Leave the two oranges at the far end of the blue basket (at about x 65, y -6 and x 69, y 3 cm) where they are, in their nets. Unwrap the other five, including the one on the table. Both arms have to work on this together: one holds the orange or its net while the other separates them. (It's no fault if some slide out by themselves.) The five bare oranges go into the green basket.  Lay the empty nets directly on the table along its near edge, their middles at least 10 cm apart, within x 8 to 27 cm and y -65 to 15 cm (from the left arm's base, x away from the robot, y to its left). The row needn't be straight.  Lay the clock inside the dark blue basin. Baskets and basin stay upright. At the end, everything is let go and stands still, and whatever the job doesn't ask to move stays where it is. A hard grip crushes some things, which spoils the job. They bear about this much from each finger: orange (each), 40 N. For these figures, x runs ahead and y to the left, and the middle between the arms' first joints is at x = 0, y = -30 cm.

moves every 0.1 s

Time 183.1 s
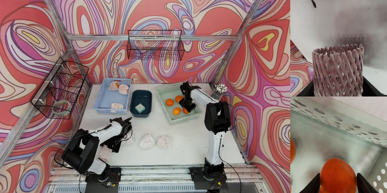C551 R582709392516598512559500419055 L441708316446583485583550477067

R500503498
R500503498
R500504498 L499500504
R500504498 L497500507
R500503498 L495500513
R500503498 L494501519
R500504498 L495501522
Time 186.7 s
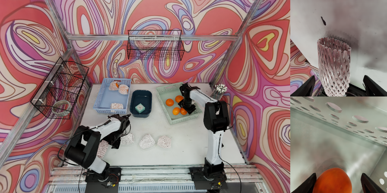C551 R582712391516598508559497420070 L439709323446583486583550477082

R501491502503500500500
R501490502503500500500
R501490502503500500500
R499486501503500500500 L502495498
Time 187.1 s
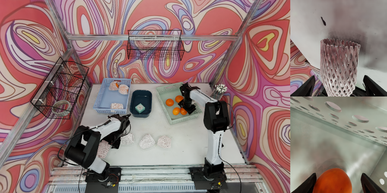C551 R582713391515599507559497420070 L439709323446583486583550477082

R498481500503500499500 L505490496
R494466496503500499500 L514477492
R490452493504500499500 L521465487
R481437489505501500500 L524458490501500497500
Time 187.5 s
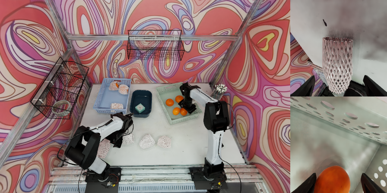C551 R581709389516599505559494420070 L444703324445583490582551475082

R472425484506501500500 L522455492503499494500
R469429482514500502500 L515462502497501489500
R472439481521499504500 L510469512491505484500
R473452478527498507500 L505478533485512478500
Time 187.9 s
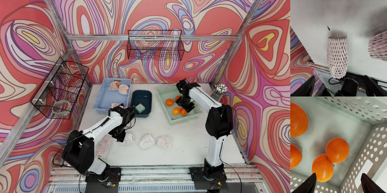C551 R572695382513598512562501421070 L449691330455589493587542475082

R470458486534498510500 L502484550481518474500
R460459493539498514507 L503490565483526470500
R453456497543497518507 L506492571488533466500
R447452498546497523507 L509491574497538465500
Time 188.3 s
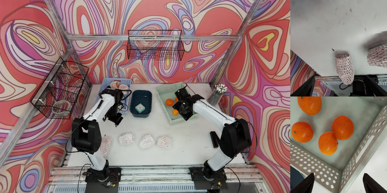C551 R561690371501593537565527429077 L446687353478597488589515457082

R444448497548498528500 L511488577505541464500
R441444496548498533506 L513488578512543467500
R439439495547497538500 L514488581517543469500
R440436495544497541505 L515490575520541475500
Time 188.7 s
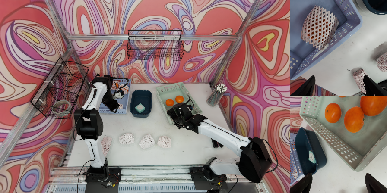C551 R545686363475573564559564450084 L445684379503600501570499429082

R442433495541497544500 L515490570522538479500
R447431495536497544500 L515491555521531484505
R452430494533497544500 L514490547519526487505
R460430494528497542500 L513491535516520490500
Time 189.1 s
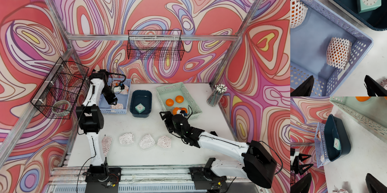C551 R530681358452545575539588473086 L446682395516597515548506412086

R467432493525497539500 L513492530513516491500
R476439495520499533505 L512495519509511492500
R482447495517499528505 L511496514507507493500
R488452495514500524500 L510497508505504494500
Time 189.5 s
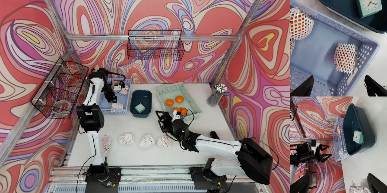C551 R521674356441523577519597485090 L447681399520596520540510409086

R492457495512500521500 L509497507504503494500
R495462495510500517500 L509497506503502494500
R498465496508501514500 L509497505503502494500
R500469497507501512500 L509497505503502494500
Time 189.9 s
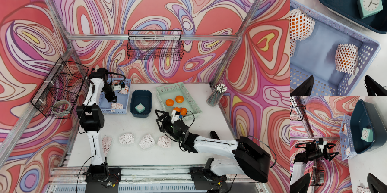C551 R519670356439516578512599489090 L447681400520596520539511409086

R501472497507501511500 L509497505502502494500
R501473497506501510500 L509497505503502494500
R502474497506501509500 L509497505503502494500
R502475497506501509500 L509497505502502494500
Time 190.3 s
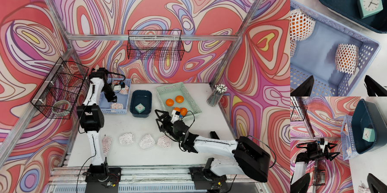C551 R519670356439514578511599490090 L447681400520596520539511409086

R502475497506501509500 L509497505502502494500
R502475497506501509500 L509497505502502494500
R502475497506501509500 L509498505503502494500
R502475497505501509500 L509498505502502494500
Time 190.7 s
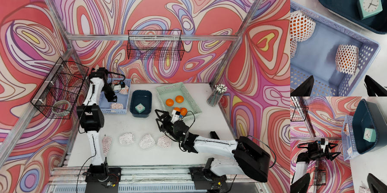C551 R519669356439513578509599491090 L447681400521596521539511409086

R502477497505501508500 L508498504502501494500
R501478496505501507500 L507499503502501495500
R501478496505501507500 L506499503502501495500
R501478497505500507500 L506499503502501496500
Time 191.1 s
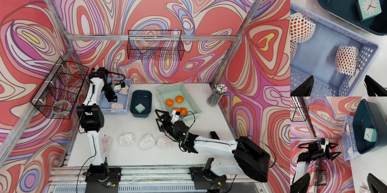C551 R519669356439513578509599491090 L447681400522595521539511408086

R502478497505500507500 L505499503501501496500
R502478497505501507500 L506499502501501496500
R502478497505500507500 L506499502501501496500
R502478497505500507500 L505499503501501496500
R502478497505500507500 L505499502501501496500
R502478497505500507500 L505499503501501496500
R502478497505500507500 L506499503502501496500
R502480498504500506500 L506499503502501496500
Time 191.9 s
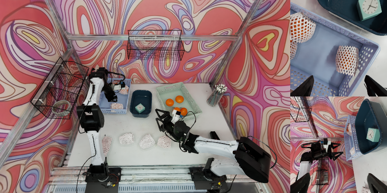C551 R520666355439509579506600493090 L447681400522595521539511408086

R501485498503500505500 L506499503501501496500
R500493499 L506499502501501496500
R499498499 L506499502501501496500
L506499502501501496500
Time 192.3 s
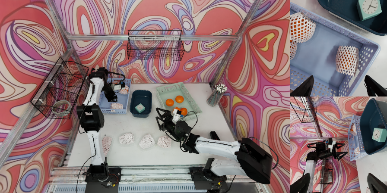C551 R520663355439506579503600495090 L447681400522595521539511408086

L506499502501501496500
L506499502501501496500
L506499502501501496500
L506499502501501496500
L505499502501501497500
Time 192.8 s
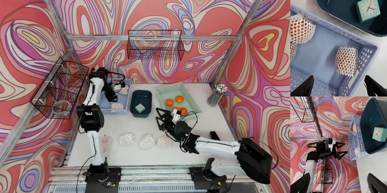C551 R519663355438505579503600495090 L448681400524595521538511408086

L503499502
L502500502
L501500502
L501500502
L501500502
L501500502
L500500502
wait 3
L500504501499501500500
L500507500498501500500
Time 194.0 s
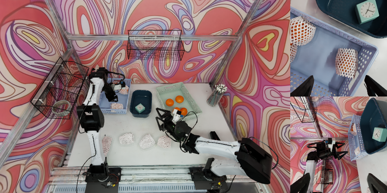C551 R520663355439505579502600495090 L449681401525594521538510408086

L501513499495503500500
L501517498493504501500
L501523497490506502500
L502528492487507502500
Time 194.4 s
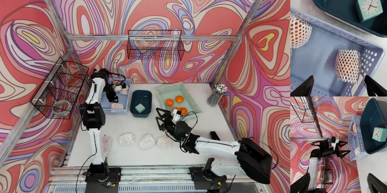C551 R520663355439505579502600495090 L449687403526595516534506406086

L503531489486508503500
L503532487487508504500
L502528487489507504500
L503523488491506504500
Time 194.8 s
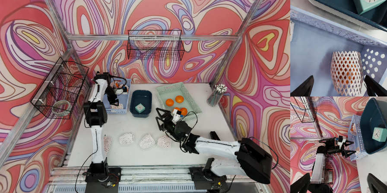C551 R520663355439505579502600495090 L449697402526597504529496404086

L504520490492504503500
L505520490492503503500
L504520490492503503500
L504519490493502503500
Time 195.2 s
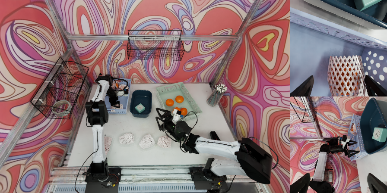C551 R520663355439505579502600495090 L450703401526597499527492404086

L503517493495502503500
L502517495496502503500
L500518498497501503500
L499518499497501503500
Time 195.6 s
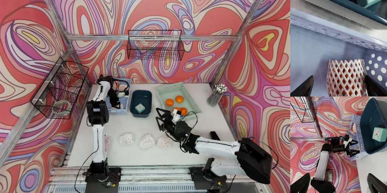C551 R520663355439505579502600495090 L451706401526597497526490404086

L499515498497501503500
L499514500497501503500
L498517501497501503500
L498518503498501504500
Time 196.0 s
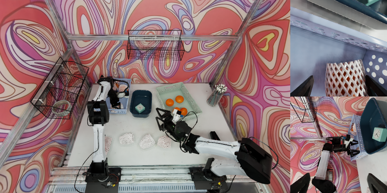C551 R520663355439505579502600495090 L451708401526596495526488404087

L497517504498501504500
L496516506500501504500
L496516505500501504500
L496515505500501504500
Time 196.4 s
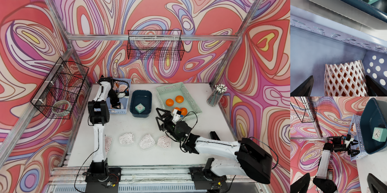C551 R520663355439505579502600495090 L451709401526596494526487404087

L496515505500501504500
L497515505500501504500
L497515505501501504500
L496515505501501504500
L496515505501501504500
L496515505501501504500
L497515505501501504500
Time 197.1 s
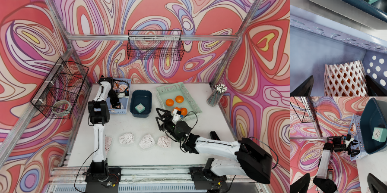C551 R520663355439505579503600495090 L451709400527596493526486404087

L496515505501501504500
L496513506501501504500
L496513507502501504500
L496512507502501504500
L497508505502499504500
